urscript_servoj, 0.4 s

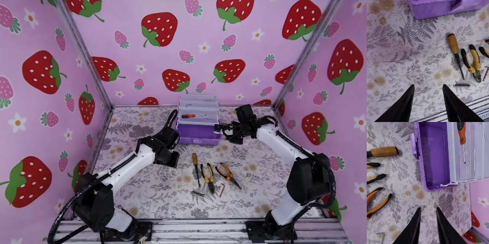R joints 17 98 79 -44 -10 -64, 396 -159 146, 40 30 -86, 91 -19 36, 29. L joints -33 85 65 -52 0 -17, 270 129 120, 26 -17 -95, -29 -95 9, 53. Camera -117 65 880, 64 0 -77, -1 -100 -1
servoj([0.2921, 1.7026, 1.3861, -0.7597, -0.1826, -1.1153]) # right
rq_move(174) # right
servoj([-0.5714, 1.4756, 1.1412, -0.9147, -0.0017, -0.2954]) # left
rq_move(108) # left

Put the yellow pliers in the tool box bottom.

servoj([0.1790, 1.5497, 1.1992, -0.8152, -0.2755, -1.1315]) # right
rq_move(175) # right
servoj([-0.7769, 1.5883, 1.2177, -0.9628, -0.0953, -0.6612]) # left
rq_move(107) # left
